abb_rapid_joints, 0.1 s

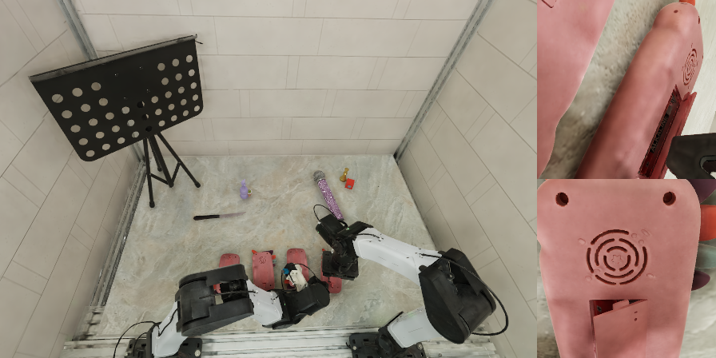R joints 30 87 48 -52 0 41, 199 -190 49, -3 -3 -100, -18 -98 3, 39. L joints -77 119 53 29 -22 -105, 170 -156 32, 53 -64 -56, 36 -42 83, 0. Camera -106 53 902, 63 -4 -78, -3 -100 3
T_ROB_R: MoveAbsJ [30.0,87.3,48.2,-52.5,-0.1,40.8], vmax, fine, tool0;
T_ROB_R: g_MoveTo 39.1;
T_ROB_L: MoveAbsJ [-76.5,119.0,53.2,29.2,-22.5,-105.4], vmax, fine, tool0;
T_ROB_L: g_MoveTo 0.0;

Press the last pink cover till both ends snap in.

T_ROB_R: MoveAbsJ [28.7,86.6,51.1,-54.6,-0.7,39.6], vmax, fine, tool0;
T_ROB_R: g_MoveTo 3.2;
T_ROB_L: MoveAbsJ [-76.6,119.1,52.8,28.8,-21.9,-105.4], vmax, fine, tool0;
